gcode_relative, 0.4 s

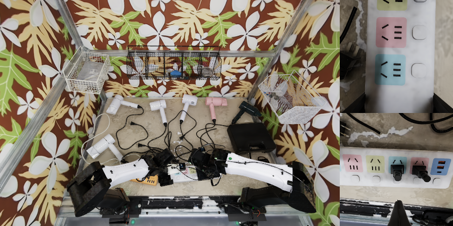R 123 -107 95, 11 0 -99, 13 -99 1, 0. L 142 61 27, 5 -41 -91, -99 -12 0, 78. Camera -108 68 887, 62 -1 -78, -1 -100 0

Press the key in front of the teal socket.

T1 G91 G1 X0.8 Y-0.5 Z-19.6 A0.1 B-2.9 C0.2 S0.0
T2 G91 G1 X-1.7 Y1.0 Z-0.9 A1.1 B0.4 C0.6 S68.9
